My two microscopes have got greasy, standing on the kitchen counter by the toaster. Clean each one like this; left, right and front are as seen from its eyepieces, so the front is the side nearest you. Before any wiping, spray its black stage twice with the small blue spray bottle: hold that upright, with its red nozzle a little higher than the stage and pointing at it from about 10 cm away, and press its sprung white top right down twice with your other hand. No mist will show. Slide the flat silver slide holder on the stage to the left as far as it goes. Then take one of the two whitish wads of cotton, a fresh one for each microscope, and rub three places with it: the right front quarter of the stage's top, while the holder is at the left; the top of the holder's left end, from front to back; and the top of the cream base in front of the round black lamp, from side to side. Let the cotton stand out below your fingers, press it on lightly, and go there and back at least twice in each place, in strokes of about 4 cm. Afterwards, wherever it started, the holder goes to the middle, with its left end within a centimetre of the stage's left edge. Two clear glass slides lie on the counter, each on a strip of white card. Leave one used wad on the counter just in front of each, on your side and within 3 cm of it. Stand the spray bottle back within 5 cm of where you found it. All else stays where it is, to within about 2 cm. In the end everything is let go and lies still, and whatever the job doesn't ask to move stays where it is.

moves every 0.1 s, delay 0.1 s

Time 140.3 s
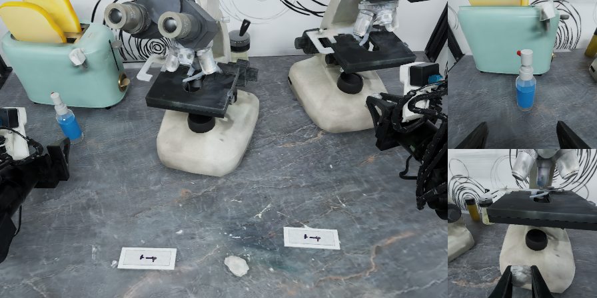C549 R567600372467506594594494533023 L415622363504523597600500496072

R470473491491506481500
R469498498487510481500
R475515501485514480500
R477519503487517480500
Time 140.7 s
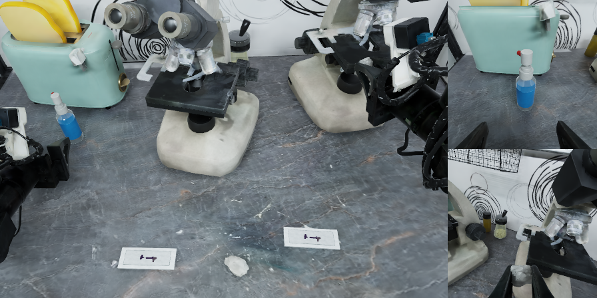C549 R551588368466512593591479535023 L415622363504523597600500496072

R478509504492518480500
R478501505496518480500
R490501506497516484500
R494504518497518486500
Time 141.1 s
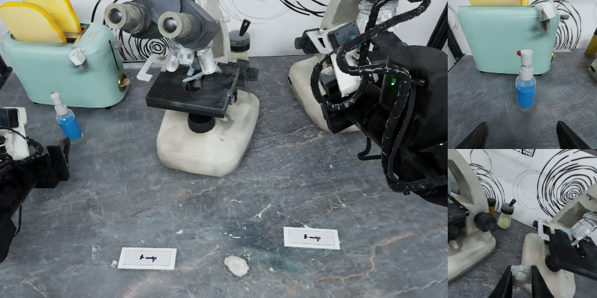C549 R538588366476520595589465530023 L415622363504523597600500496072

R493506527497520488500
R486504534497521488500
R488501539499520491500
R498500541500520494500
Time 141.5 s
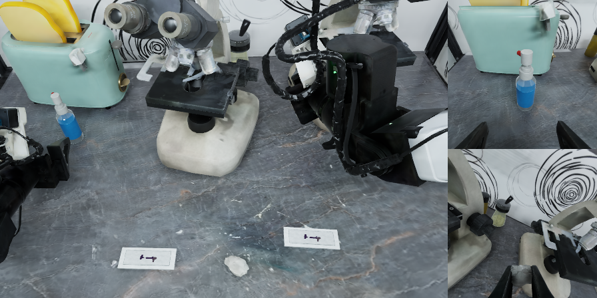C549 R530589374490524597588457520023 L415622363504523597600500496072

R506502539500519496500
R507504531499516497500
R512504525499512498500
R515504521499509499500
